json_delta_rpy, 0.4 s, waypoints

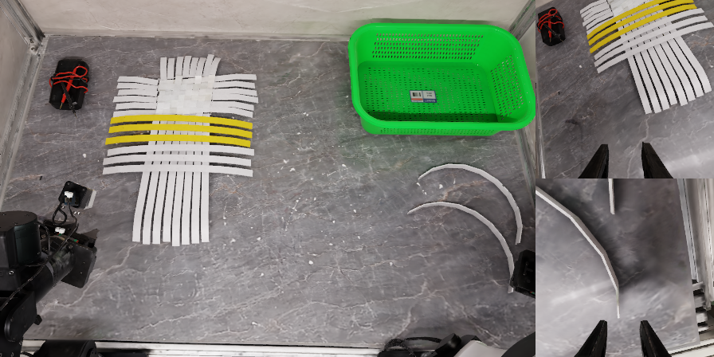R 147 -481 47, 5 -5 -100, -39 -92 2, 28. L 210 291 172, 65 -8 -76, -33 -93 -18, 28. Camera 4 -2 859, 40 -1 -92, 0 -100 1

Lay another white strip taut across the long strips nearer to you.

{"right": {"position": {"x": 8.4, "y": 5.1, "z": -30.1}, "rotation": {"roll": 1.4, "pitch": -0.1, "yaw": 1.9}, "grip": 0.32}, "left": {"position": {"x": 0.4, "y": 0.0, "z": 0.3}, "rotation": {"roll": 0.0, "pitch": -0.2, "yaw": 0.0}, "grip": 0.32}}
